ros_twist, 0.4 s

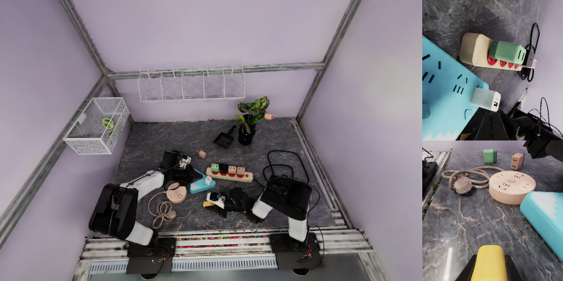R 166 60 34, 18 91 -37, 98 -19 0, 27. L 286 97 91, 17 -80 -58, 13 -56 82, 0. Camera -111 26 876, 62 1 -78, -3 -100 -3

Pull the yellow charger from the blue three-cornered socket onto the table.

right_twist: {linear: {x: 0.000, y: 0.001, z: 0.000}, angular: {x: 0.00, y: 0.00, z: 0.00}}
right_gripper: {position: 0.000}
left_twist: {linear: {x: 0.000, y: 0.000, z: 0.000}, angular: {x: 0.00, y: 0.00, z: 0.00}}
left_gripper: {position: 0.000}
